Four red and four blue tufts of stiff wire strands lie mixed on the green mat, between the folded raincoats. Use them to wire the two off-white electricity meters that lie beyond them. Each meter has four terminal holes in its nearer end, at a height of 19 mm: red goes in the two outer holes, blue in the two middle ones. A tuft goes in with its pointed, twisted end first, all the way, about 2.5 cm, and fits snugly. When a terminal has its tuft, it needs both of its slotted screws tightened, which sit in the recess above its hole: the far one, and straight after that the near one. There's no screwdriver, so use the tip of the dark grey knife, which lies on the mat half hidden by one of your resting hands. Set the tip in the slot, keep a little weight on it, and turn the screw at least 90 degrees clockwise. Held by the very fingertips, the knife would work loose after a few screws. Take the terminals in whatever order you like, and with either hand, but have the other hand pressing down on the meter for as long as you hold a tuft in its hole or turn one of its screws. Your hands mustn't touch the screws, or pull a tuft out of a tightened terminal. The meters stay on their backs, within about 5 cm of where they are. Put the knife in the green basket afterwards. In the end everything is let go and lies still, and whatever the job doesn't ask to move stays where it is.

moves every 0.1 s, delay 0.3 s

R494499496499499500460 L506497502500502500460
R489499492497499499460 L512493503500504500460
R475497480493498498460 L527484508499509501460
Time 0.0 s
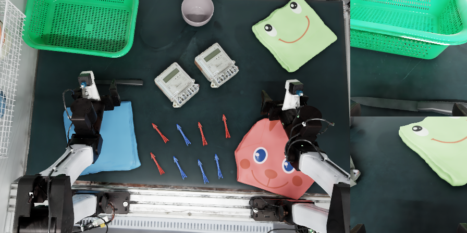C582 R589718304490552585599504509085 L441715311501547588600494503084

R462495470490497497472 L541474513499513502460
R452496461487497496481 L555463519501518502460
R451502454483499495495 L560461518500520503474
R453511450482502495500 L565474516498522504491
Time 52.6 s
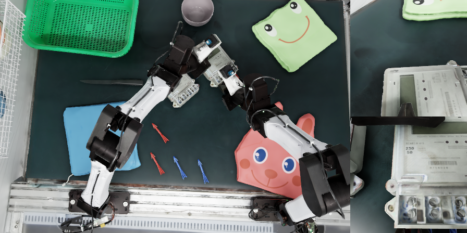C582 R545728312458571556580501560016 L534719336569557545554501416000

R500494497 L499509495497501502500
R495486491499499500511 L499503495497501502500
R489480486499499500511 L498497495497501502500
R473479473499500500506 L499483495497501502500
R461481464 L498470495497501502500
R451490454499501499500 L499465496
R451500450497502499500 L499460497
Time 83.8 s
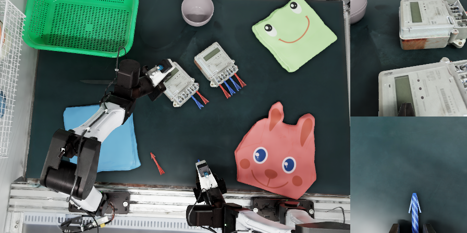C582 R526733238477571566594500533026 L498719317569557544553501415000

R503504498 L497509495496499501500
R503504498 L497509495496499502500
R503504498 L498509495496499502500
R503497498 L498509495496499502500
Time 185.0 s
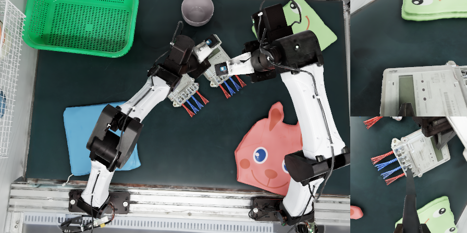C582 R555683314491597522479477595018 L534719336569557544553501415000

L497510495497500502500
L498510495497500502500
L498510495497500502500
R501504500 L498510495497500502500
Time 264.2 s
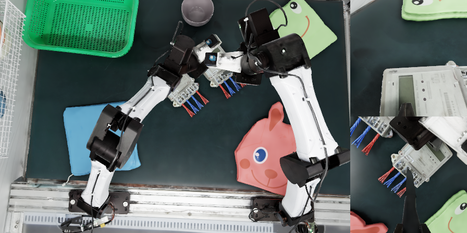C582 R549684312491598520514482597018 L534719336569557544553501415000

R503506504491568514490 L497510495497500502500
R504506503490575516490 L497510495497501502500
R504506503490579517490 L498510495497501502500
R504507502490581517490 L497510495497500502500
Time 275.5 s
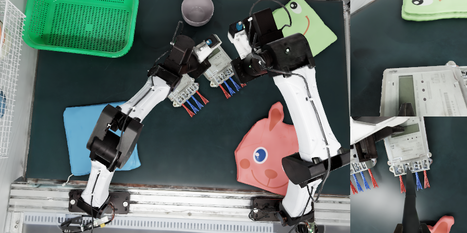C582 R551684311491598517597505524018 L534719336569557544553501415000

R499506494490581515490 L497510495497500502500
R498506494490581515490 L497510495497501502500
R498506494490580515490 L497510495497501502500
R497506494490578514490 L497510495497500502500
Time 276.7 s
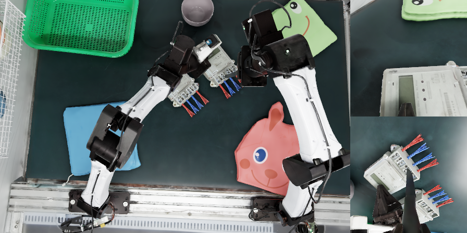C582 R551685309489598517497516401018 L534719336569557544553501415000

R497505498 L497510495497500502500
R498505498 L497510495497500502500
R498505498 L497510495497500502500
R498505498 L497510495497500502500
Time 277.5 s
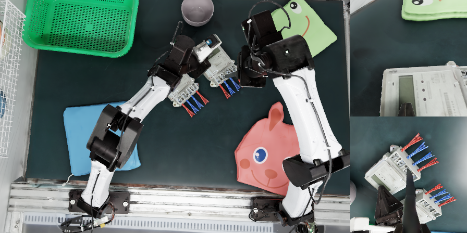C582 R551685309489598517495517402018 L534719336569557544553501415000

R499505498 L497510495497500502500
R498505498 L497510495497500502500
R501488494503499501490 L497510495497500502500
R503470489507499503490 L497510495497500502500
R503471489506499502490 L497510495497500502500
R502471490506499502490 L497510495497501502500
R502475493505499502490 L497510495497501502500
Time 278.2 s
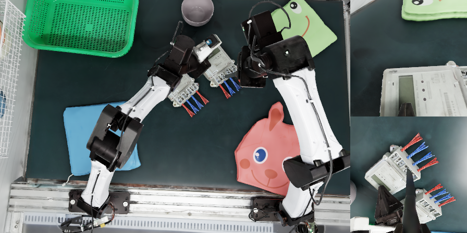C582 R551685309489598518495517402018 L534719336569557544553501415000

R502478495505499502490 L497510495497500502500
R503479495505493500490 L497510495497500502500
R503479495506486498490 L497510495497500502500
R502481496508467494490 L497510495497500502500
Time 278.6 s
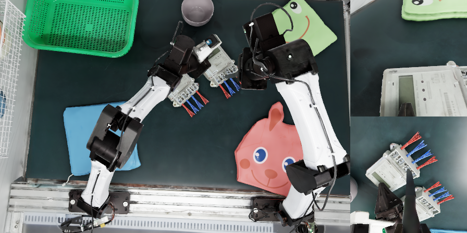C582 R551683308488597519495519402018 L534719336569557544553501415000

R501483497509450490490 L497510495497500502500
R500485498511434486490 L497510495497500502500
R499485499513424484490 L497510495497501502500
R497485501514417483490 L497510495497501502500
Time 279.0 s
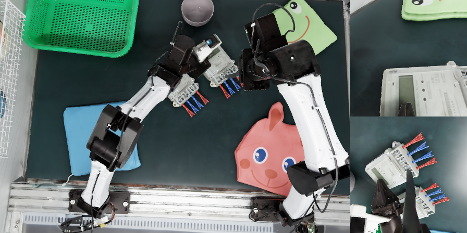C582 R551681307488597519525521405018 L534719336569557544553501415000

R496486502514414482490 L497510495497500502500
R495486503515412482490 L497510495497500502500
R494487503515411481490 L497510495497500502500
R494490504515411481490 L497510495497500502500
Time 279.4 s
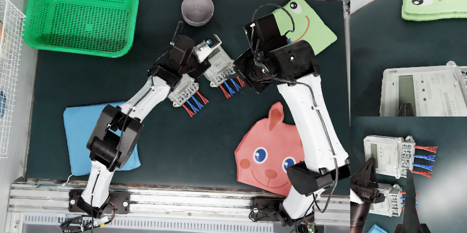C582 R551681307489598518585519451018 L534719336569557544553501415000

R493490505515411481490 L497510495497500502500
R492491506515411481490 L497510495497501502500
R491492506515410481490 L497510495497501502500
R491494506514415481490 L497510495497500502500
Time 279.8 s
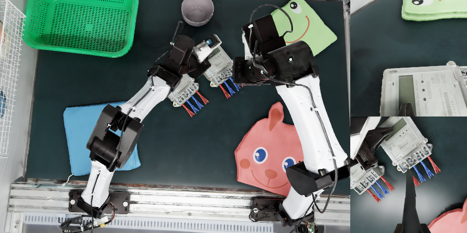C582 R549680307489598518595504532018 L534719336569557544553501415000

R491497506512419482490 L497510495497500502500
R493498506510436486490 L497510495497500502500
R495498505508451489490 L497510495497500502500
R497501504505469493490 L497510495497500502500
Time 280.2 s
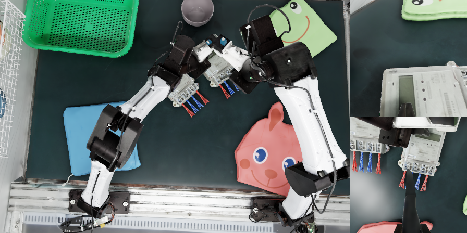C582 R547679307489597520551488585018 L534719336569557544553501415000

R497503505503481496490 L497510495497500502500
R497506506501490498490 L497510495497500502500
R497509507500494498490 L497510495497501502500
R497509508500496499490 L497510495497501502500
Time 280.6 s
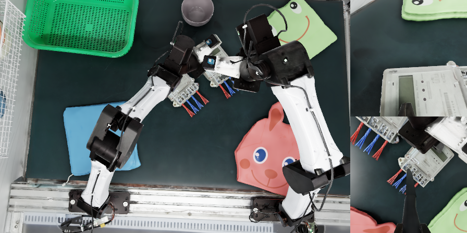C582 R546680307490597520514481597018 L534719336569557544553501415000

R497506507500497499490 L497510495497501502500
R497501506501497500490 L497510495497500502500
R497498506502497501490 L497510495497500502500
R498497505502497501490 L497510495497500502500
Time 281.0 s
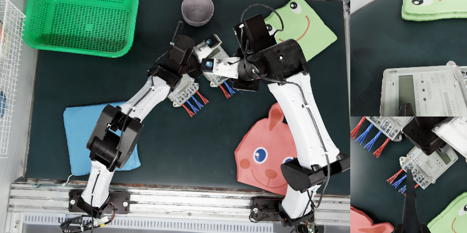C582 R546683308491598518511483598018 L534719336569557544553501415000

R498497504502497501490 L497510495497500502500
R498497504502498501490 L497510495497500502500
R498497504 L497510495497500502500
R498498504 L497510495497500502500
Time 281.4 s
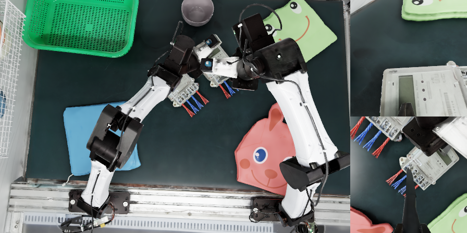C582 R546684308491598518510483598018 L534719336569557544553501415000

R499499503 L497510495497501502500
L497510495497501502500
L497510495497500502500
L497510495497500502500
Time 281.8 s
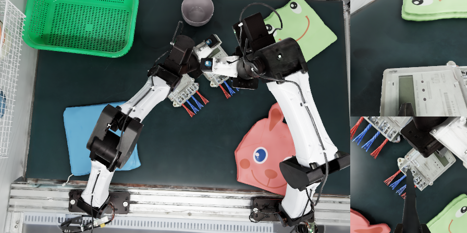C582 R546683309490598519509481598018 L534719336569557544553501415000

L497510495497500502500
L497510495497500502500
R499502500 L497510495497500502500
R498504500499500500490 L497510495497500502500
R498505501 L497510495497501502500
R499507501498500499490 L497510495497501502500
R499505500 L497510495497500502500
R500502499 L497510495497500502500
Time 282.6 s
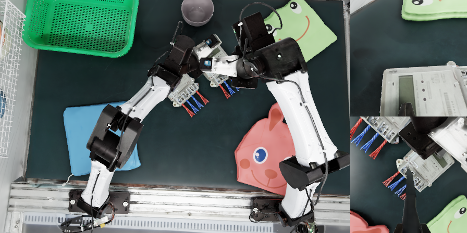C582 R545683310490598519509481598018 L534719336569557544553501415000

L497510495497500502500
R500502499 L497510495497500502500
R500502499 L497510495497500502500
R500502499 L497510495497500502500
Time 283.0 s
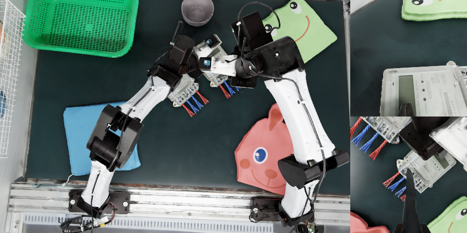C582 R545684310490598519509482598018 L534719336569557544553501415000

R500502499 L497510495497501502500
L497510495497501502500
L497510495497500502500
R500502499 L497510495497500502500
L497510495497500502500
R500502499 L497510495497500502500
L497510495497500502500
R501503501498509501490 L497510495497500502500
R502504502497518503490 L497510495497501502500
R503505503494539507490 L497510495497501502500
R505505503492556510490 L497510495497500502500
R506505502491569513490 L497510495497500502500
R505506501490576515490 L497510495497500502500
R505506500489580515490 L497510495497500502500
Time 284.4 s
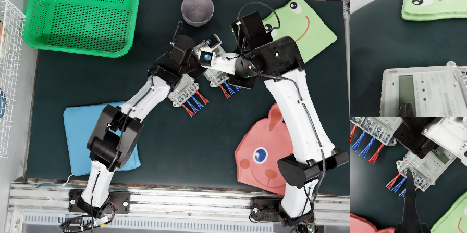C582 R545684310491598518542488590018 L534719336569557544553501415000

R505506499489582516490 L497510495497500502500
R504506498489583516490 L497510495497500502500
R504506497489583516490 L497510495497501502500
R503506497489583516490 L497510495497501502500
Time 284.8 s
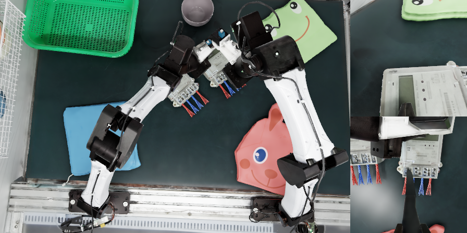C582 R546685310490598517592502539018 L534719336569557544553501415000

R502505496489583515490 L497510495497500502500
R501505496489583515490 L497510495497500502500
R501505495489583515490 L497510495497500502500
R501505495489581515490 L497510495497500502500
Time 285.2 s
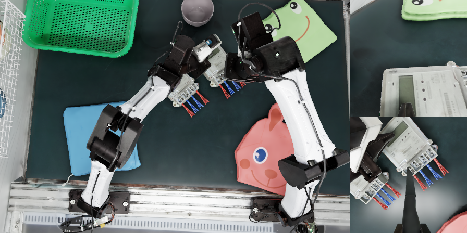C582 R546685309489598516595515472018 L534719336569557544553501415000

R499505495489580514490 L497510495497500502500
R499505496491566511490 L497510495497500502500
R499505496492552509490 L497510495497501502500
R498504497495533505490 L497510495497501502500
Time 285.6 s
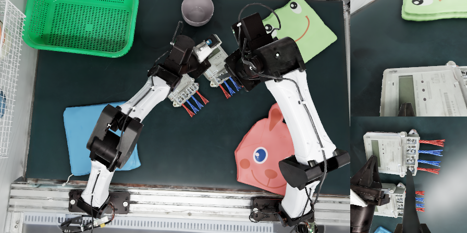C582 R546685308488598517537520409018 L534719336569557544553501415000

R499504498497519503490 L497510495497500502500
R499504498498510501490 L497510495497500502500
R499504498498505500490 L497510495497500502500
R499504498498503500490 L497510495497500502500
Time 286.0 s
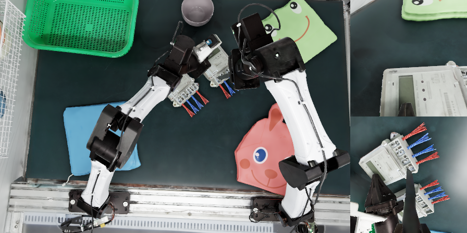C582 R545685308488598517505518402018 L534719336569557544553501415000

R499504498 L497510495497500502500
R499504498 L497510495497500502500
R500504498 L497510495497501502500
R500504498 L497510495497501502500
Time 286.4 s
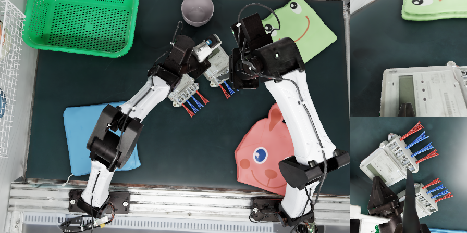C582 R545685308488598517501517401018 L534719336569557544553501415000

R500504498 L497510495497500502500
R500504498 L497510495497500502500
R500504498 L497510495497500502500
R500504498 L497510495497500502500
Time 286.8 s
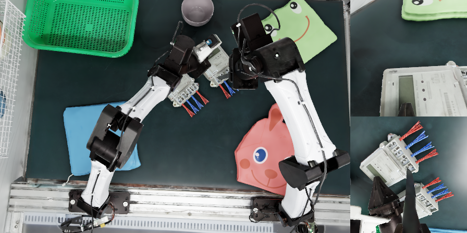C582 R545685308488598517500517402018 L534719336569557544553501415000

R502487494503500501490 L497510495497500502500
R504469489507500503490 L497510495497500502500
R504470490506499502490 L497510495497501502500
R504470491506499502490 L497510495497501502500
R504473493505500502490 L497510495497500502500
R505474496506500502490 L497510495497500502500
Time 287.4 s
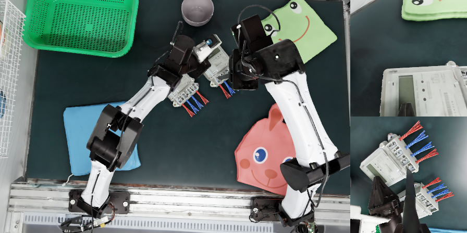C582 R545684307487597518500518402018 L534719336569557544553501415000

R506474497507493500490 L497510495497500502500
R507474497508487499490 L497510495497500502500
R507476498510468494490 L497510495497500502500
R508480499511452490490 L497510495497501502500
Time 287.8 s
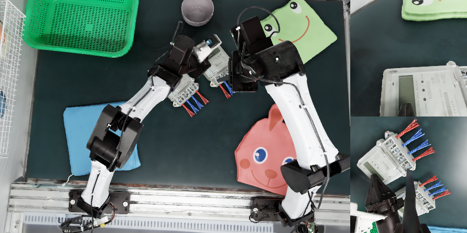C582 R545683306487598518503518402018 L534719336569557544553501415000

R509484501513437486490 L497510495497501502500
R509484502514427484490 L497510495497500502500
R509484503515421483490 L497510495497500502500
R509485503516417482490 L497510495497500502500
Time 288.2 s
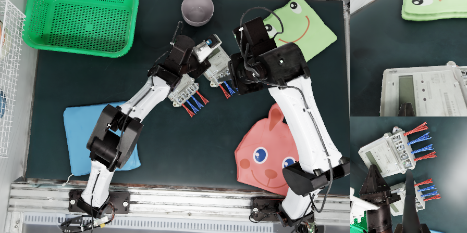C582 R545682305487598518537521410018 L534719336569557544553501415000

R509485504516415482490 L497510495497500502500
R509485504516415482490 L497510495497500502500
R509486504516415481490 L497510495497500502500
R508486505516414481490 L497510495497501502500
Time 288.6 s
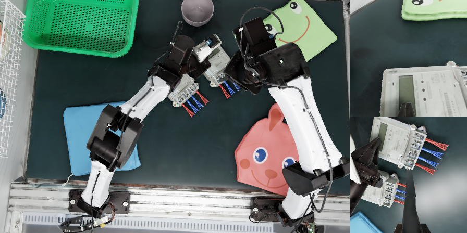C582 R546682305488598516595516474018 L534719336569557544553501415000

R507487505516414481490 L497510495497501502500
R507487505516414481490 L497510495497500502500
R506488505515418482490 L497510495497500502500
R506489505514422483490 L497510495497500502500
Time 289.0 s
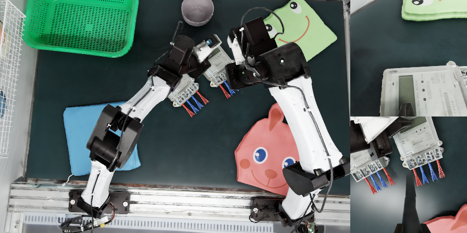C582 R546682305489598516589503545018 L534719336569557544553501415000

R505489505512438487490 L497510495497500502500
R505489505510453491490 L497510495497500502500
R505492506507471494490 L497510495497500502500
R504495507505483497490 L497510495497501502500
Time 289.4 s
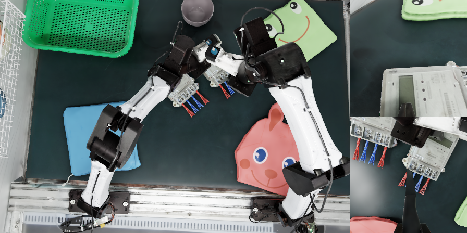C582 R546682305490598517535487593018 L534719336569557544553501415000

R504498508503491498490 L497510495497501502500
R504501509502496499490 L497510495497500502500
R503502509 L497510495497500502500
R503503509 L497510495497500502500
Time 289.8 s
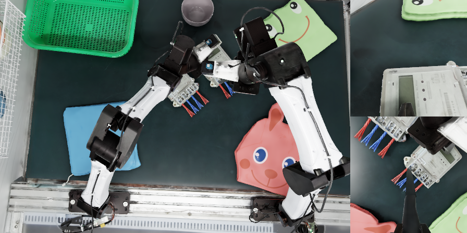C582 R546682305490598517511484598018 L534719336569557544553501415000

R503501509 L497510495497500502500
R504500508 L497510495497500502500
R504500507 L497510495497501502500
R504500507 L497510495497501502500
